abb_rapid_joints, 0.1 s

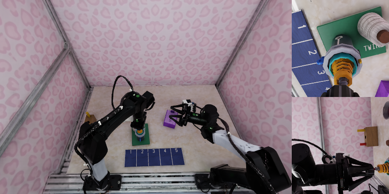R joints 15 74 33 38 -55 90, 293 -82 258, 34 94 -4, -7 -2 -100, 80. L joints -39 101 95 -84 0 -115, 252 101 179, -1 0 -100, 97 -23 -1, 28. Camera -115 61 884, 64 0 -77, -1 -100 -1
T_ROB_R: MoveAbsJ [14.8,73.7,32.9,37.7,-55.1,90.4], vmax, fine, tool0;
T_ROB_R: g_MoveTo 79.6;
T_ROB_L: MoveAbsJ [-38.9,101.4,95.2,-83.5,0.2,-115.4], vmax, fine, tool0;
T_ROB_L: g_MoveTo 27.8;

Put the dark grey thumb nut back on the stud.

T_ROB_R: g_MoveTo 80.2;
T_ROB_L: MoveAbsJ [-38.8,101.5,93.8,-81.9,0.2,-114.9], vmax, fine, tool0;
T_ROB_L: g_MoveTo 22.6;
